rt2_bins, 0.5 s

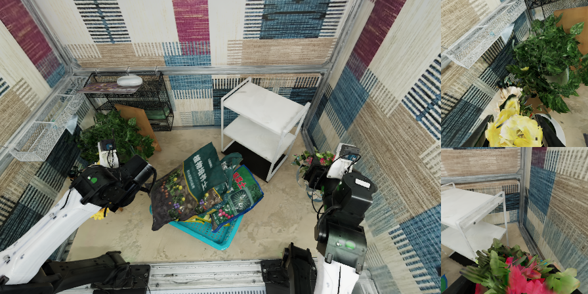R 218 -377 401, 93 -30 -21, -31 -95 -1, 74. L 248 301 359, 67 65 -35, 49 -75 -44, 46. Camera -105 -58 893, 62 -1 -78, -3 -100 -1

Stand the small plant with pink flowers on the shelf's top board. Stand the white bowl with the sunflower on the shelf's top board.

0 153 185 193 126 120 161 163 121 120 184 144 121 60 254
